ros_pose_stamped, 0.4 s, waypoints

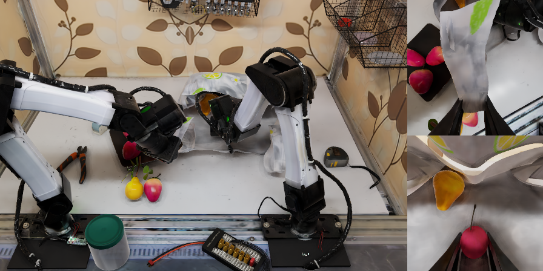R 411 -129 18, 85 0 -52, 0 -100 1, 36. L 167 36 110, 50 -25 -83, -46 -89 -1, 29. Camera -521 -55 756, 76 0 -65, 0 -100 0
right_pose: {position: {x: 0.4106, y: -0.1288, z: 0.0184}, orientation: {x: 0.873, y: 0.004, z: 0.488, w: 0.005}}
right_gripper: {position: 0.0361}
left_pose: {position: {x: 0.1675, y: 0.0362, z: 0.1096}, orientation: {x: 0.928, y: -0.231, z: 0.284, w: 0.063}}
left_gripper: {position: 0.0288}

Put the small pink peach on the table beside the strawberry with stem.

right_pose: {position: {x: 0.4106, y: -0.1287, z: 0.0183}, orientation: {x: 0.873, y: 0.005, z: 0.487, w: 0.004}}
right_gripper: {position: 0.0306}
left_gripper: {position: 0.0226}
